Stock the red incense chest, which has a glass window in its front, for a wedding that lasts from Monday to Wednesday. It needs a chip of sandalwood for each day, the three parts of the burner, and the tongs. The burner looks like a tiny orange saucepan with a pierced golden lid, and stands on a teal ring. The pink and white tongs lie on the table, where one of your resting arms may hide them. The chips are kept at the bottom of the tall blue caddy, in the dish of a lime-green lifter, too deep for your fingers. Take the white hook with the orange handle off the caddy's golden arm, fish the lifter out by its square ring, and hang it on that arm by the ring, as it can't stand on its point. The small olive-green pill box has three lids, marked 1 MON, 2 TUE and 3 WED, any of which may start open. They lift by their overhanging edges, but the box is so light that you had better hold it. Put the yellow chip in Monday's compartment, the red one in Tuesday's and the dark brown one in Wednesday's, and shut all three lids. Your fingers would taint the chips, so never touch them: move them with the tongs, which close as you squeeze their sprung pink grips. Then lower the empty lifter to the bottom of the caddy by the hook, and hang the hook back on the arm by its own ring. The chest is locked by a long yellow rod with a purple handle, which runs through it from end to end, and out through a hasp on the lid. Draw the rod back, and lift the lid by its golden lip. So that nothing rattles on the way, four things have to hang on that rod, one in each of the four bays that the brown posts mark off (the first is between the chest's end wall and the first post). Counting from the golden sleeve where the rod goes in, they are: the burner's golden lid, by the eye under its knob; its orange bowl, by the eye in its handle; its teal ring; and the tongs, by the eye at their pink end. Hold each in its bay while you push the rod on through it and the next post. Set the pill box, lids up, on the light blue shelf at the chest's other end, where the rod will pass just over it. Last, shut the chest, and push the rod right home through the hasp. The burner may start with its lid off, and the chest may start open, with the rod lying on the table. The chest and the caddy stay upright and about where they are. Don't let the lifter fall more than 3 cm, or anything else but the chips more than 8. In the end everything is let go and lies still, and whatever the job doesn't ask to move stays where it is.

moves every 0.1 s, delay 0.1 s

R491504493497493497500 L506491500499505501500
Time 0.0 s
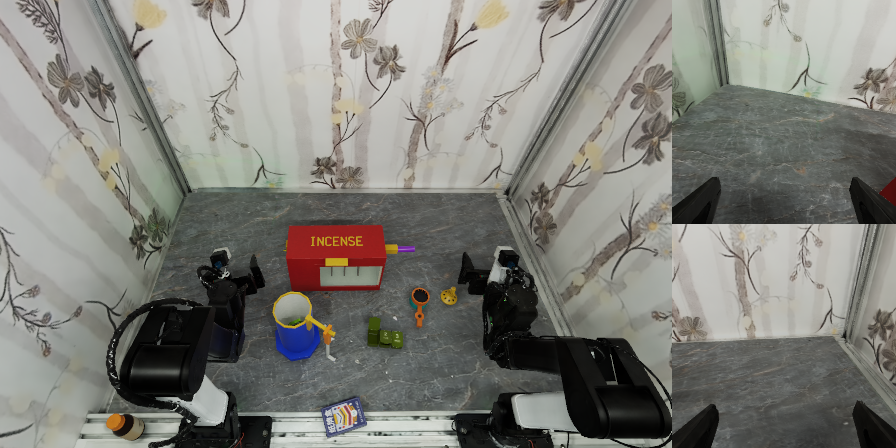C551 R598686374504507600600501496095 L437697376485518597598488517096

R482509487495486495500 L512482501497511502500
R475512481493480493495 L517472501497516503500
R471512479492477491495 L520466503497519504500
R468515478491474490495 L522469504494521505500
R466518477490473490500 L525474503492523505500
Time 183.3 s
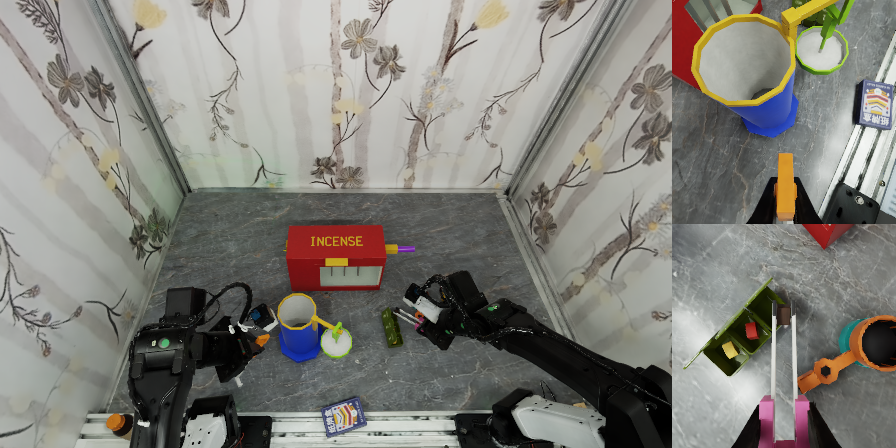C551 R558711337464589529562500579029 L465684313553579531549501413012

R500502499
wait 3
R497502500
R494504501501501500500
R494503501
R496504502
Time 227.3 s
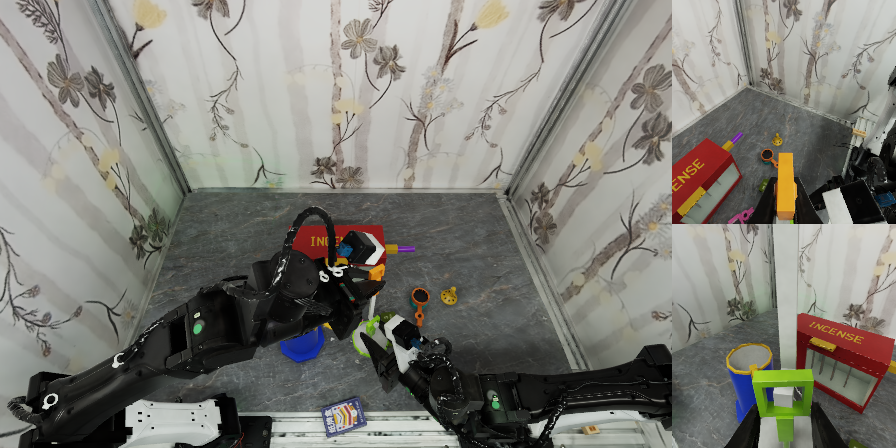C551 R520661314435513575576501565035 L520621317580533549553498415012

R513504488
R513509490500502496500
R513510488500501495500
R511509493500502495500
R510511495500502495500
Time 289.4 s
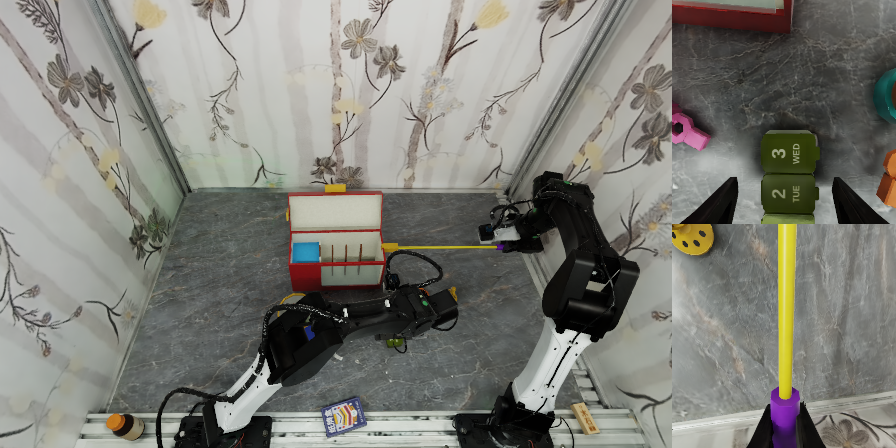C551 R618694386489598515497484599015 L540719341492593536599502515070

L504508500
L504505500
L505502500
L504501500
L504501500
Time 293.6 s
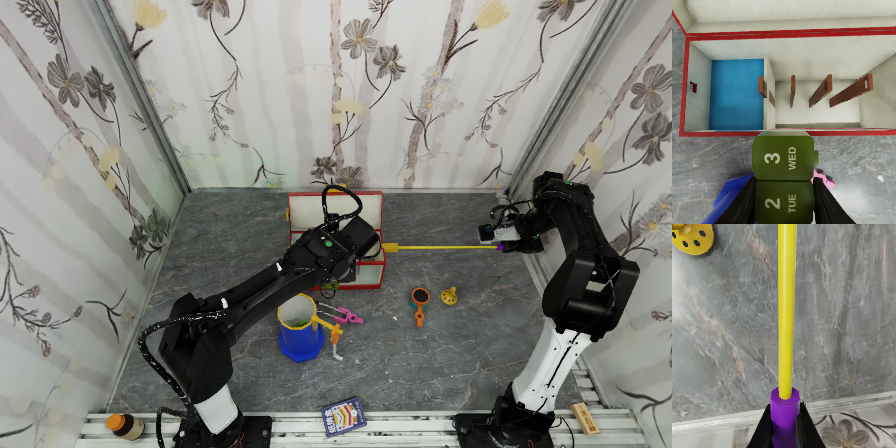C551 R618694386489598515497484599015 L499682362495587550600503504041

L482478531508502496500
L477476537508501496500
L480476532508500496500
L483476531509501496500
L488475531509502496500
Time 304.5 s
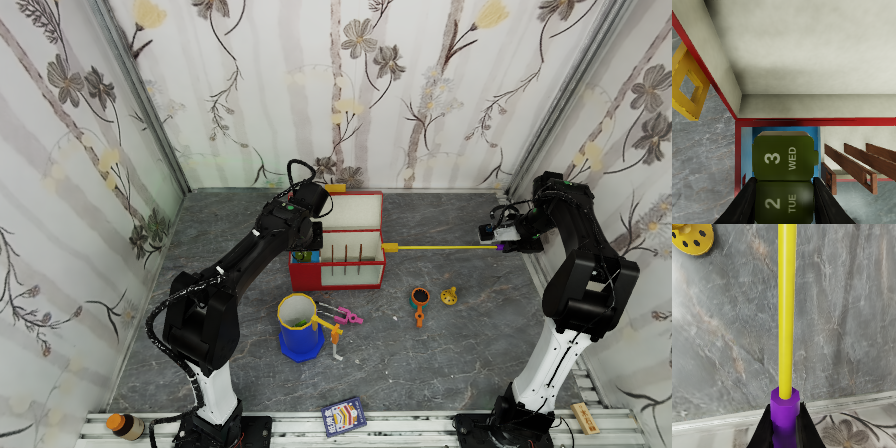C551 R618694386489598515497484599015 L482687383500590544600498504041

L501509502498500501500
L502512502497499501500
L502515502496499501500
L502518502496499501500
L502521502495500501500
L502521502495500502500
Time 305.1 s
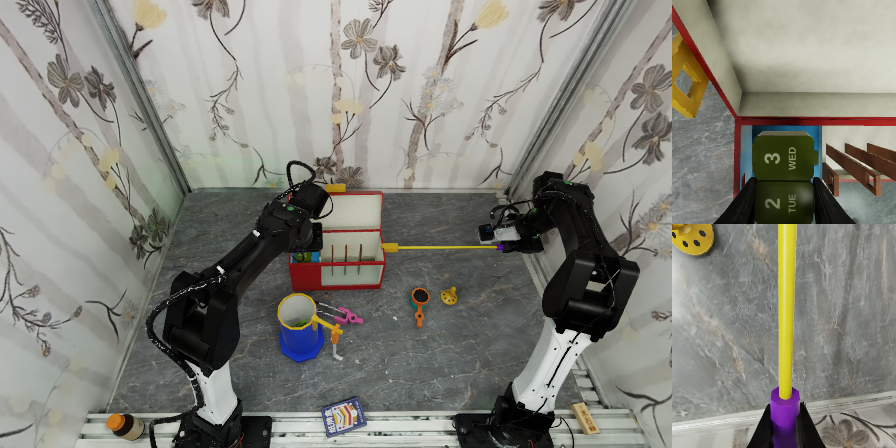C551 R618694386489598515497484599015 L482688383500590544600497505041

L502523501494500502500
L502524501494500502500
L502522501495500501500
L502522501495500501500
L502523500494500501500
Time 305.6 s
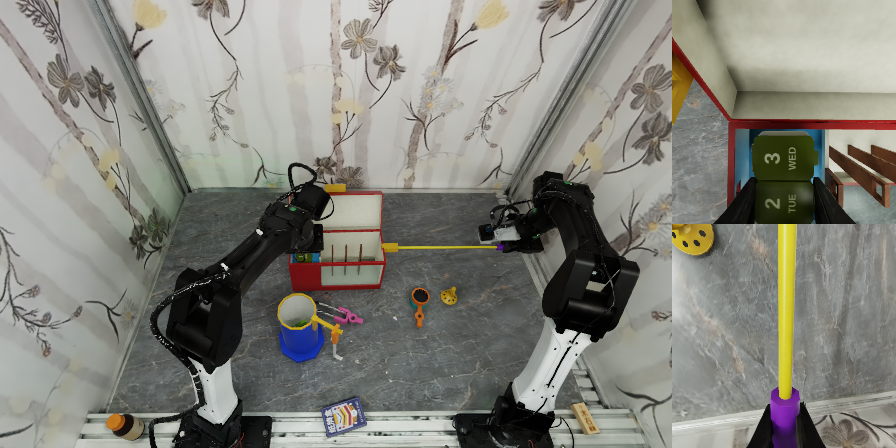C551 R618694386489598515497484599015 L483690383499590543600498506041

L503522500494500501500
L503520500494501501500
L502518500495501501500
L502516500496501501500
L503515500496501501500
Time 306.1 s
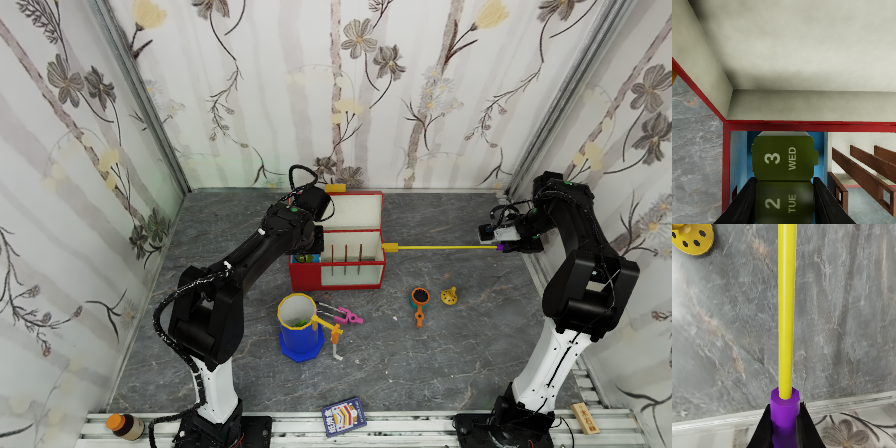C551 R618694386489598515497484599015 L483692384499591541600498506041

L503516499495501501500
L502514499496501501500
L501508499
hold
hold
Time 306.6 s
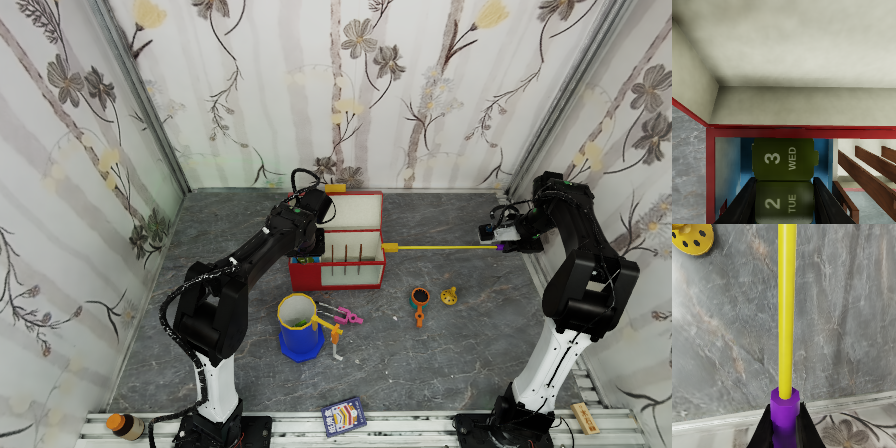C551 R618694386489598515497484599015 L483696384498592538600500506041

hold
L500500499499500500514
L500500499499500500508
hold
hold
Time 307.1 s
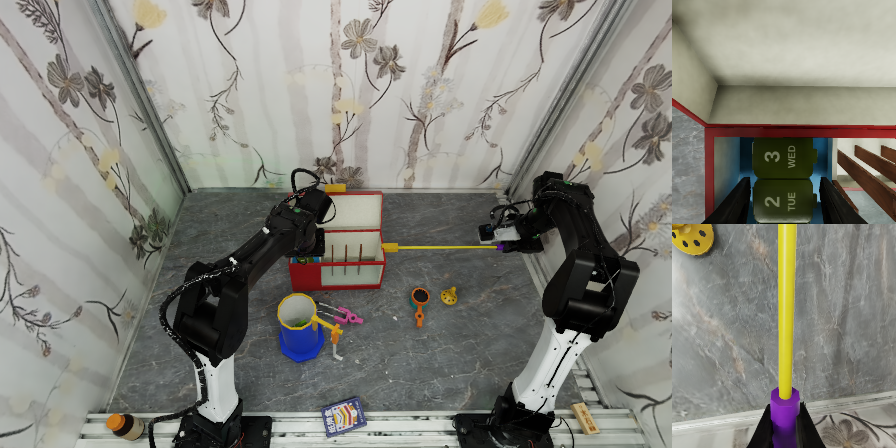C551 R618694386489598515497484599015 L483696384499592538600499506050

hold
hold
hold
hold
L500498502
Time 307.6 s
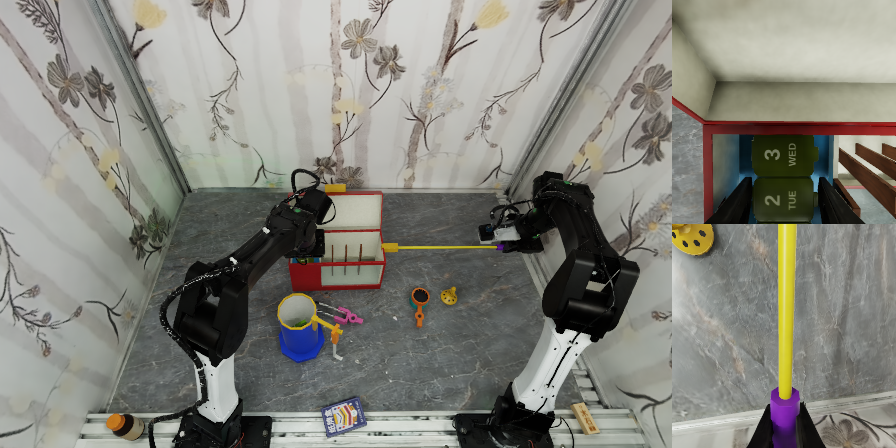C551 R618694386489598515497484599015 L483696383498593537600499506049

L500498502
L500498502
L500498501
hold
hold
hold
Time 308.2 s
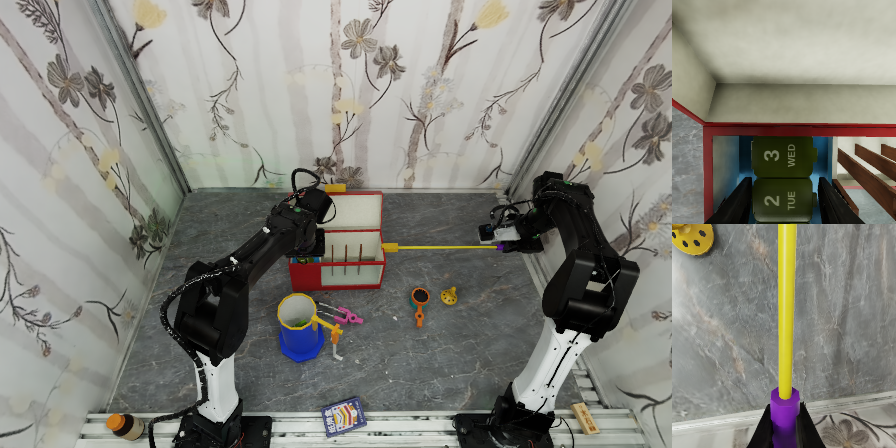C551 R618694386489598515497484599015 L483696383499593537600499506049

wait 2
L499493500
L499487500
L499478500
L499473499
L507470493500502501500
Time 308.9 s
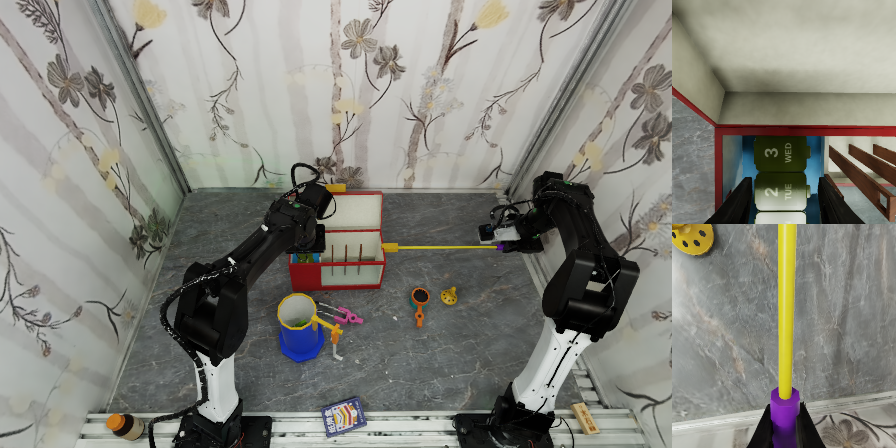C551 R618694386489598515497484599015 L484691384499592539600499506049

L517471486500505502500
L528481479500508503500
L536488476500510503500
L537493476501510503500
L536492479502509503500
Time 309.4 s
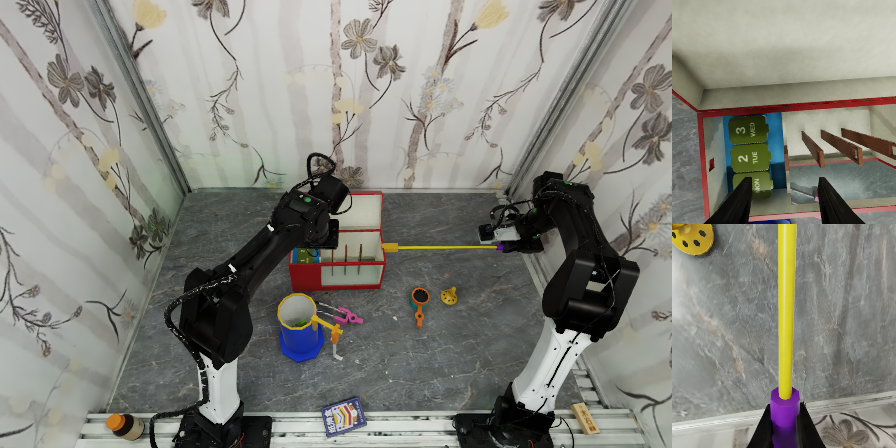C551 R618694386489598515497484599015 L494682380502591540600499496049

L536490482504508502500
L536490483504507502500
L537493483504507502505
L537495483503507503505
L536495483503507503500
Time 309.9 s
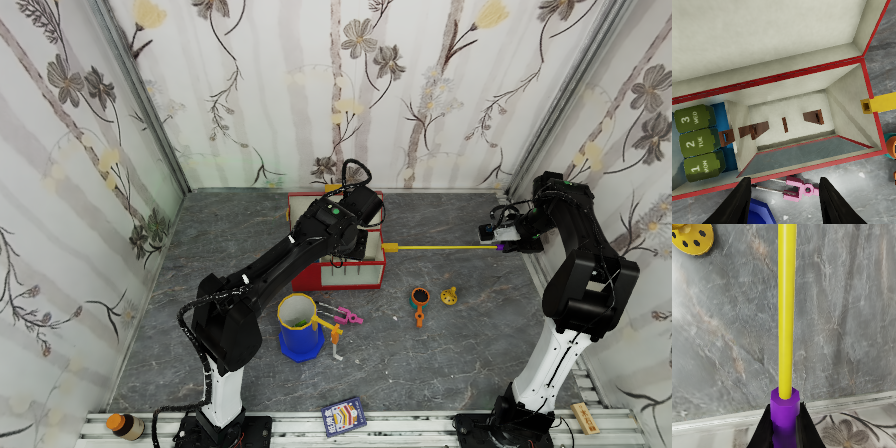C551 R618694386489598515497484599015 L511678372507590544598501482052

L537496484504507503500
L536497484505506502500
L536498485506505502500
L537502487507503502506
L539505489509501501506
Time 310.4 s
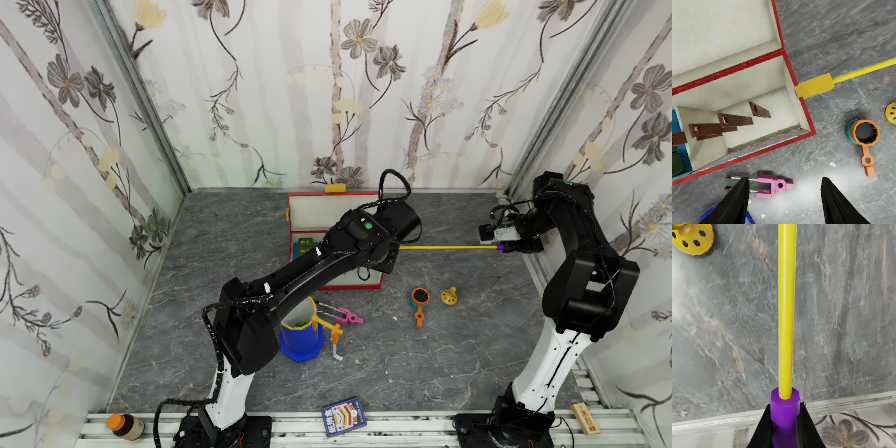C551 R618694386489598515497484599015 L527676365511587547595504470055

L539507490510499501500
L540510493512497499500
L541510497514495497500
L539511499516494496500
L538516503515493495513
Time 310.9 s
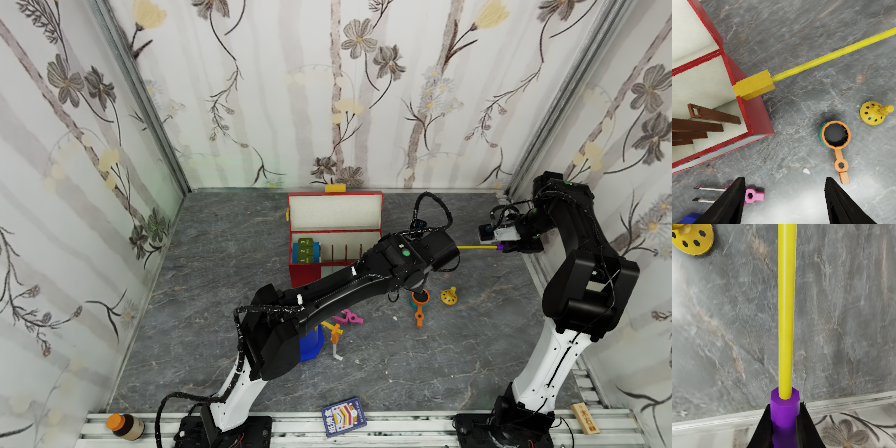C551 R618694386489598515497484599015 L543682359510583555594510467059

L536520505513493494513
L533523508511492493507
L528528511509493492500
L524529512506494491500
L521529511505495491500
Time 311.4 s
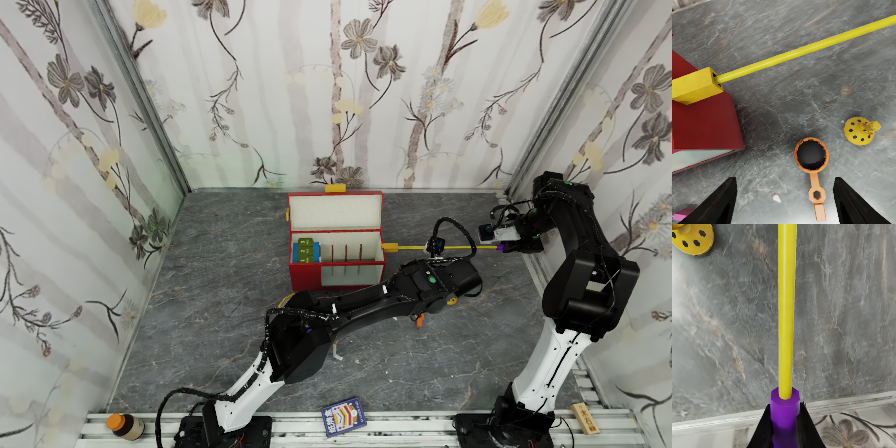C551 R618694386489598515497484599015 L556693359510576564596509473071

L514525508503496494500
L509527507502496495500
L507526506501497496500
L505525506501497497500
L505524506500498497500
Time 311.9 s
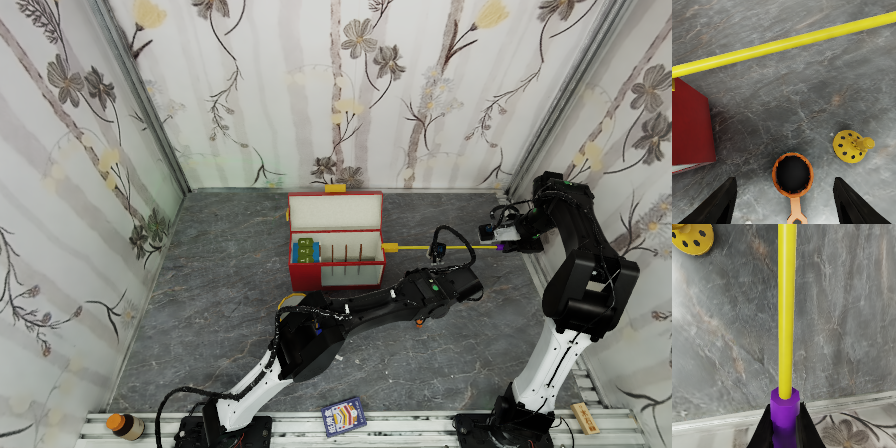C551 R618694386489598515497484599015 L561701362514574565597503476071

L503523504
L502521503
L502519503499498498500
L502519503
L501520502
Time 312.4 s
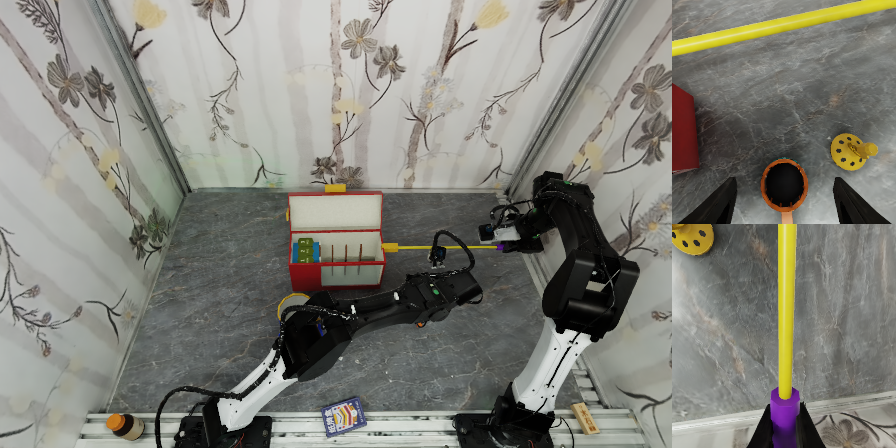C551 R618694386489598515497484599015 L563705363515574566597501477071

L501518502
L500515502
L499512502
L499510502
L498510501
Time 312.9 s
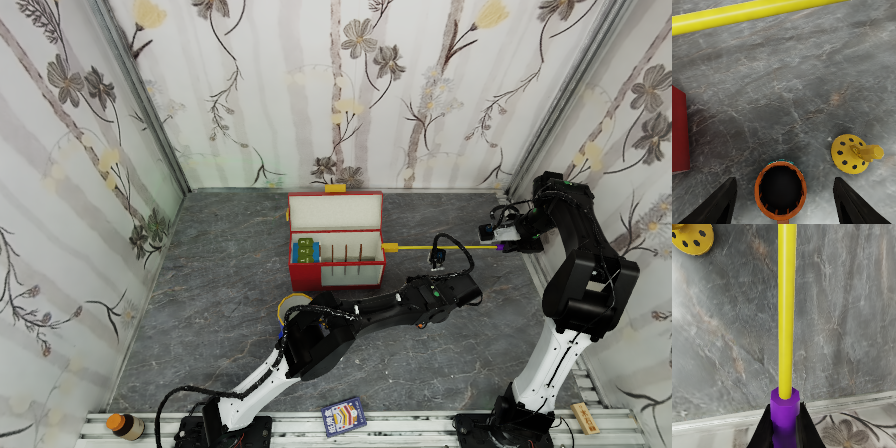C551 R618694386489598515497484599015 L564708363515574566597500477071

L498510501
L498510501
L497510501
L497509501
L498505501
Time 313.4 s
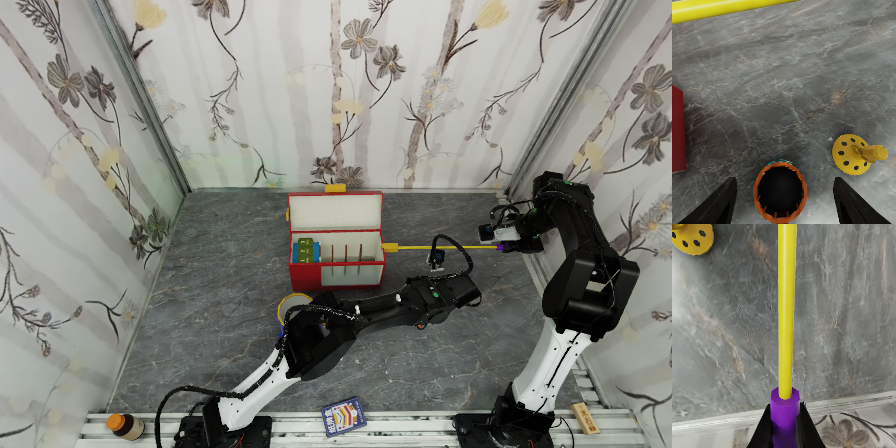C551 R618694386489598515497484599015 L564710363515574566597500478071

hold
hold
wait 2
L499507498
L499514496499500501500
L499519496
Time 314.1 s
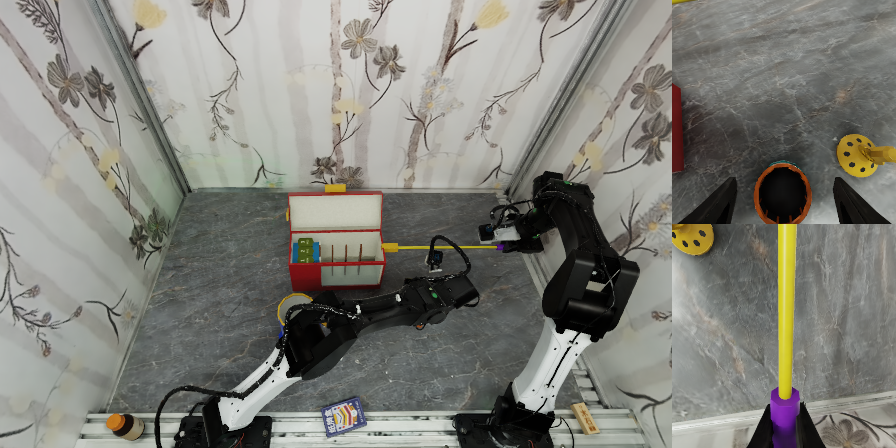C551 R618694386489598515497484599015 L563712363515574565598500478071

L501518497
L502513497
L502512497
L503510498
L503510498
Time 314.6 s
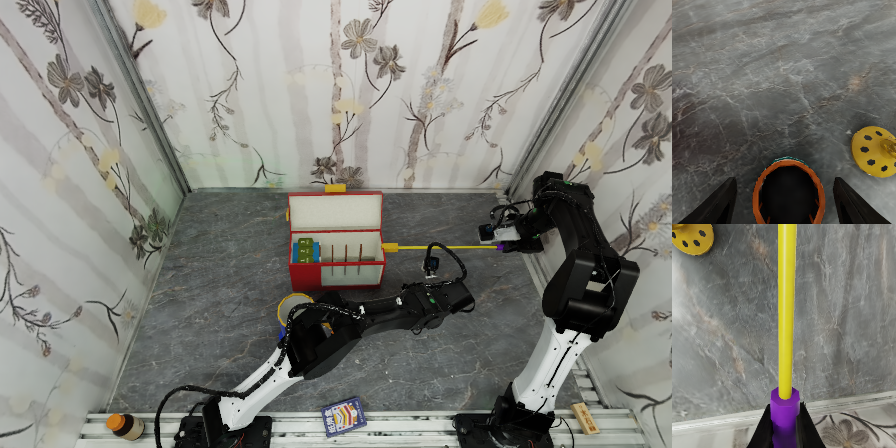C551 R618694386489598515497484599015 L562718363514575565598501479071

L503508498
L502509498
L502509498
L502510497
L502511498
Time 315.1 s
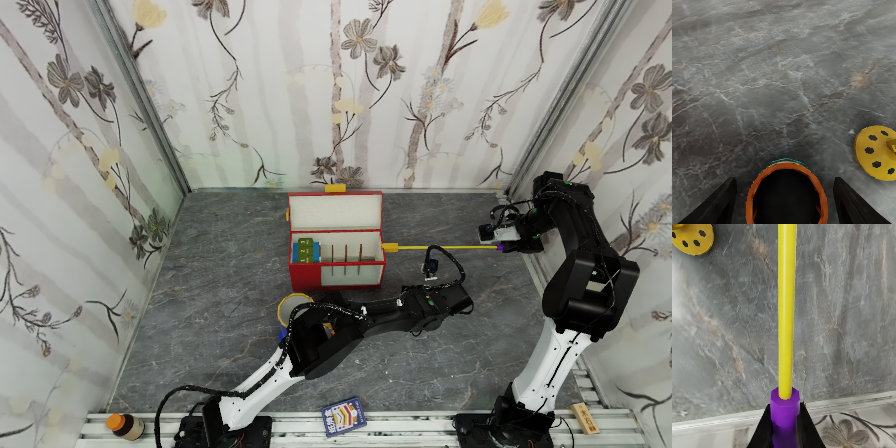C551 R618694386489598515497484599015 L562720363514575565598500479071

L502508497
L501505498
L501502497
L501501498
L501501498
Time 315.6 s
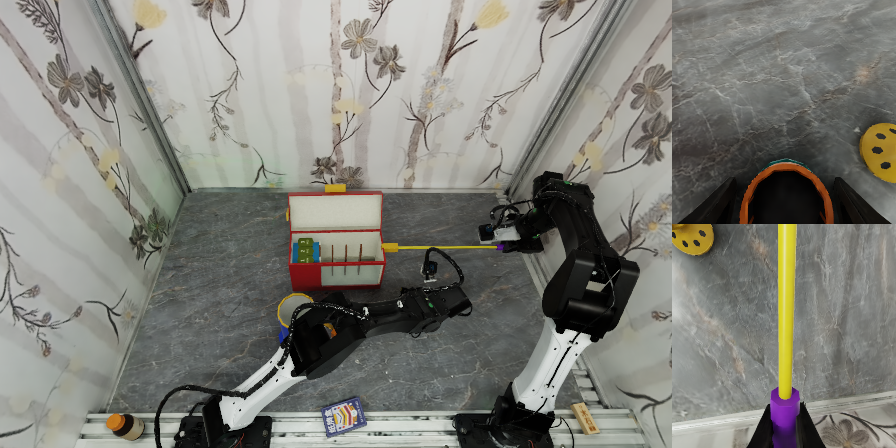C551 R618694386489598515497484599015 L562722363514575565598500479071

L502501497
L501501498
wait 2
L500501500500499500472
L500501500500499500472
L500501500500499500485
L500500500500500501493
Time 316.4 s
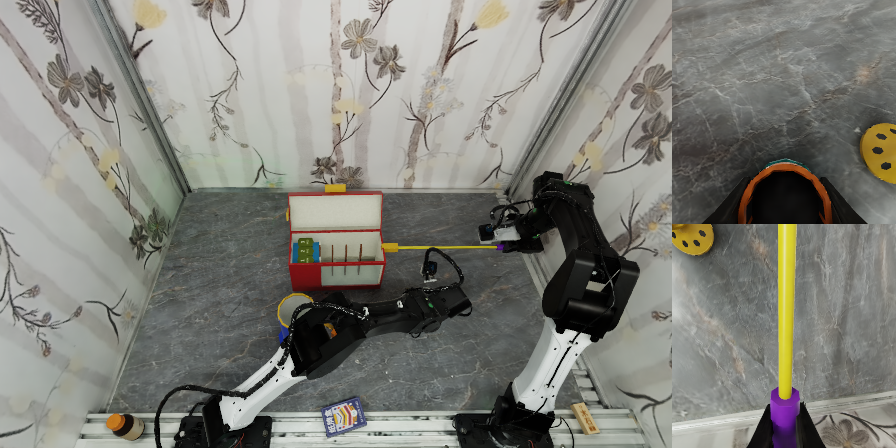C551 R618694386489598515497484599015 L562723363514575565598500479051

L500500500500500501493
L500500500500500501493
hold
hold
hold
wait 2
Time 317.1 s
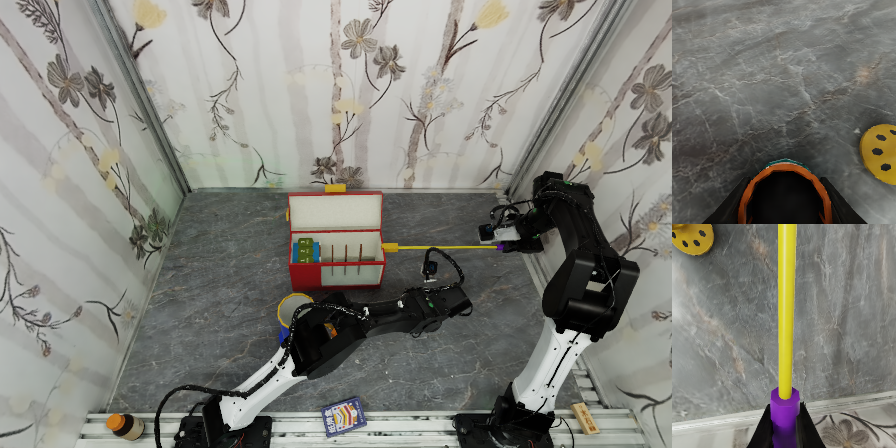C551 R618694386489598515497484599015 L563723363514575565598500479051

L499492499
L498485499
L491482496500495500490
L484479493501491499490
L477480490501486499504
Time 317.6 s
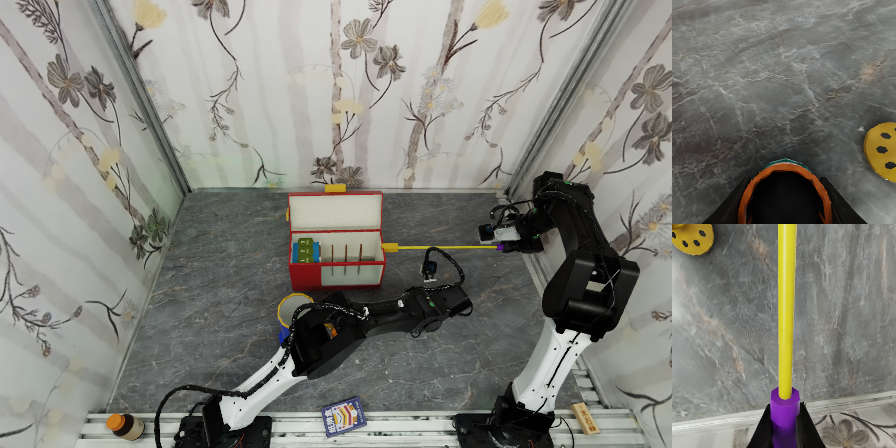C551 R618694386489598515497484599015 L562723363512576564598501481051

L470480487501484499500
L464481485501482499490
L462480485502481499490
L472480490502485499504
L474481491502486498500
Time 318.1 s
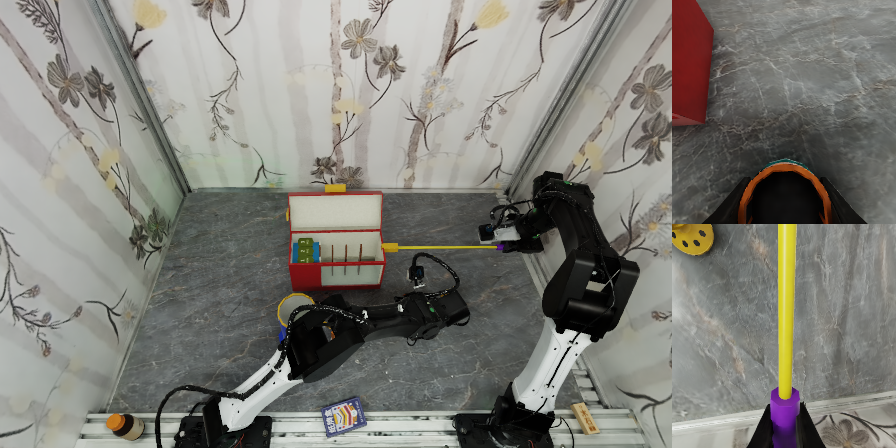C551 R618694386489598515497484599015 L553723358499576565600502500051

L476483492502488498490
L475483492502488499490
L480483493502491499504
L485486495502494500500
L488489496502496500490
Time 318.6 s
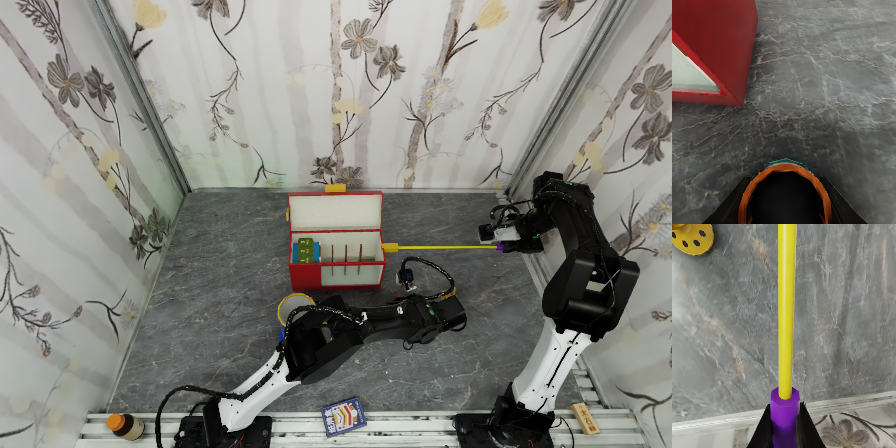C551 R618694386489598515497484599015 L547723356491576565599500513051

L489491496
L490494496501499500504
L491497496
L492500496500499500490
L492500496
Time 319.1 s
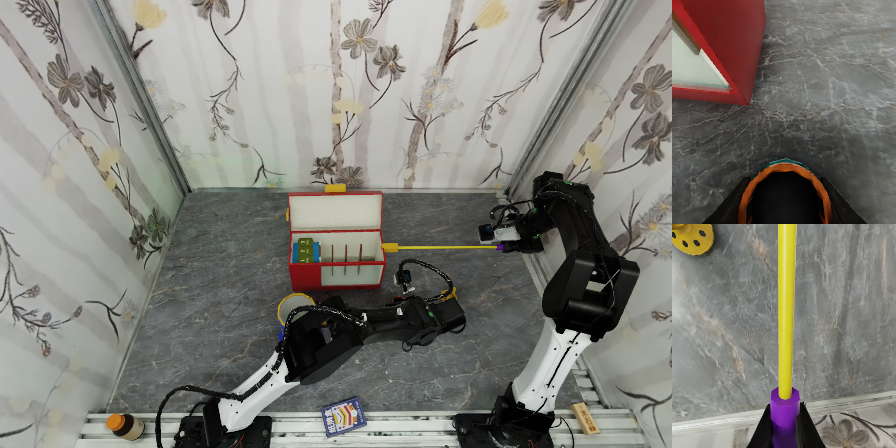C551 R618694386489598515497484599015 L546723356491574566599499515051

L492500496499500501504
L491500496
L491500496499500502490
L491501496
L491501496498500502504
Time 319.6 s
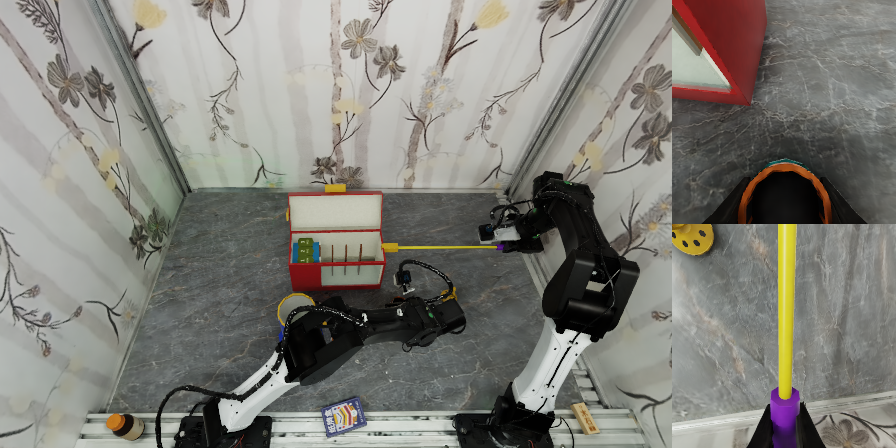C551 R618694386489598515497484599015 L546722356491574567599498516051

L492500496
L493501496498500502490
L495500497
L497500498498500501504
L497500498
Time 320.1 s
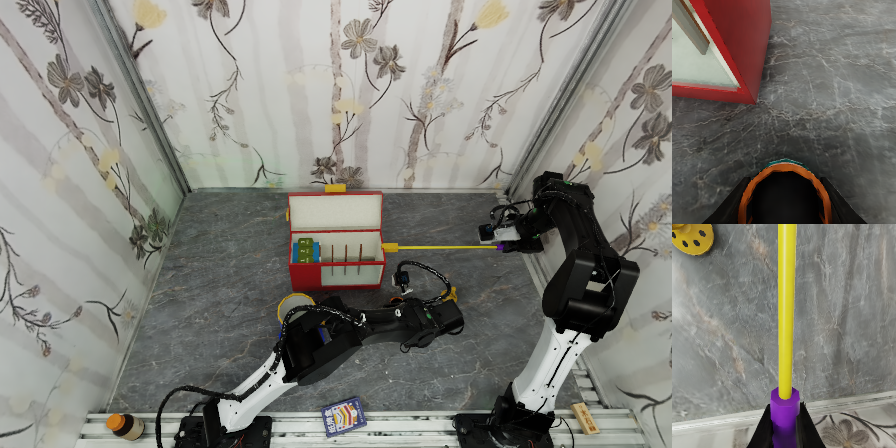C551 R618694386489598515497484599015 L545722355490574567599499516051

L499500498499500500490
L500500498
L500500499499500500504
hold
L501500500499500500490
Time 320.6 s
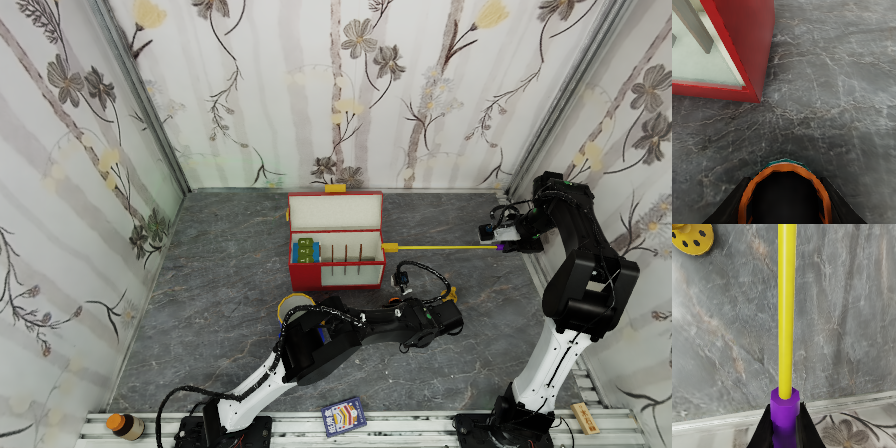C551 R618694386489598515497484599015 L544723355489574566599500516051

hold
L502500500500500499504
L502500500500501499520
L502500500500500500519
L502499501501500499513
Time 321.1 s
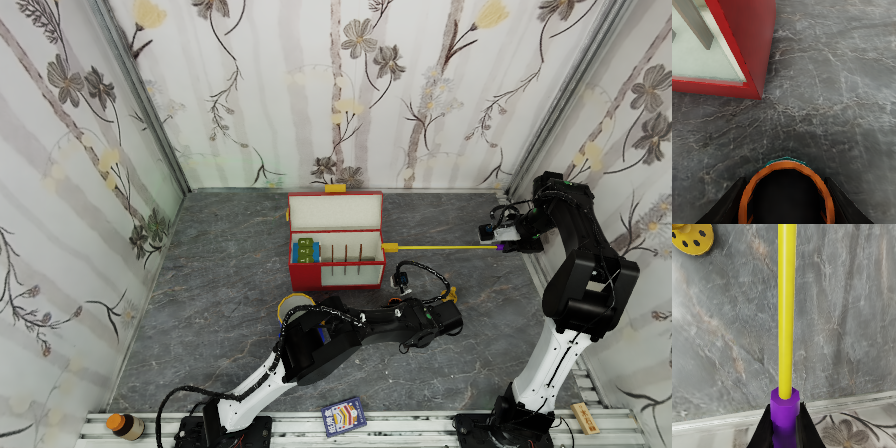C551 R618694386489598515497484599015 L544723354489576565599501516063

L504495504503500498500
L506494506504500497500
L505495505504500498500
L504495505503500498500
L503495504503500499500
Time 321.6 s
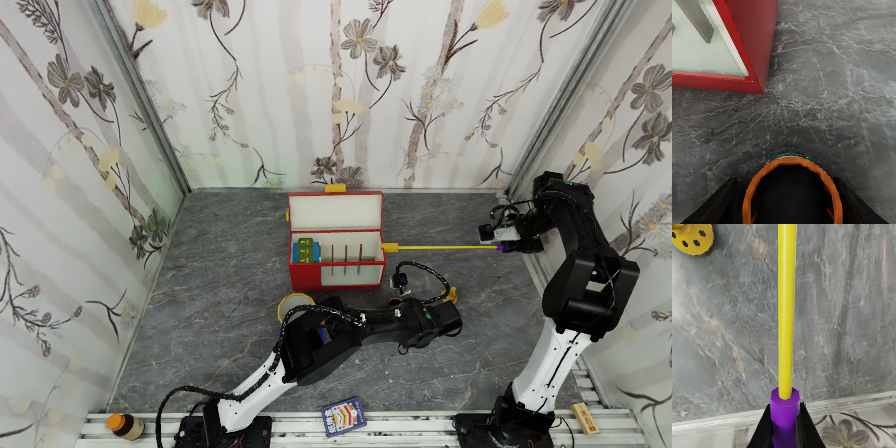C551 R618694386489598515497484599015 L544724354489576564599501515069

L502495504
L501496503
L501496503
L501497502
L501498501
